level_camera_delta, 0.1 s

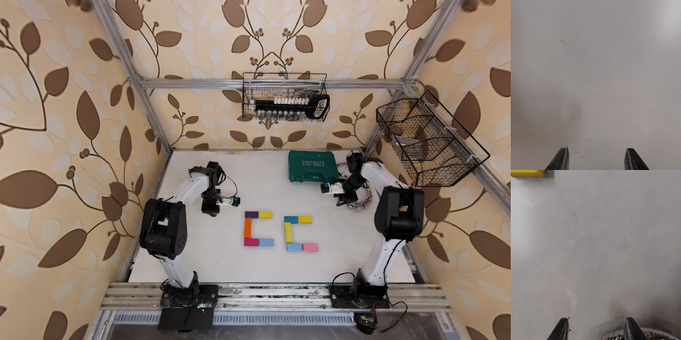R 361 817 494, -20 98 0, 1 0 100, 40. L -185 807 439, -1 100 0, -1 0 -100, 42. Camera 889, -1 77 63, 100 1 0

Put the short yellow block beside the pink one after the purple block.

R500500500 L494507501500501499501
